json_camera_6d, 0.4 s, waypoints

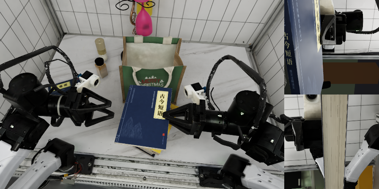R 67 58 484, -98 -9 17, 8 58 81, 9. L -89 39 470, 100 6 -2, 2 -56 -83, 49. Camera 742, 1 -55 -84
{"right": {"position": [0.067, 0.058, 0.484], "rotation": [0.172, -0.806, 0.566, 0.083, 0.584, 0.807], "gripper": 0.009}, "left": {"position": [-0.089, 0.039, 0.470], "rotation": [0.067, -0.824, 0.562, 0.017, -0.563, -0.826], "gripper": 0.049}}

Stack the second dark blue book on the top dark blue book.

{"right": {"position": [0.065, 0.056, 0.455], "rotation": [0.097, -0.834, 0.543, -0.006, 0.545, 0.838], "gripper": 0.000}, "left": {"position": [-0.090, 0.041, 0.464], "rotation": [0.094, -0.832, 0.547, 0.006, -0.549, -0.836], "gripper": 0.050}}
